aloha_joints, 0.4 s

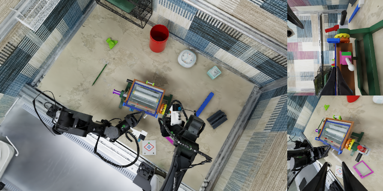R joints 6 76 75 -67 -38 -17, 267 -173 239, 21 65 -73, 56 -69 -45, 36. L joints -74 118 39 81 -52 92, 249 -67 132, 93 -37 1, 1 1 -100, 3. Camera 163 -126 1189, 16 9 -98, 53 -85 0
[-1.284, 2.060, 0.679, 1.420, -0.906, 1.614, 0.04, 0.101, 1.325, 1.303, -1.177, -0.671, -0.305, 0.40]

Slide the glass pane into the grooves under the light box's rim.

[-1.252, 2.059, 0.691, 1.398, -0.882, 1.608, 0.00, 0.101, 1.325, 1.303, -1.177, -0.671, -0.305, 0.40]
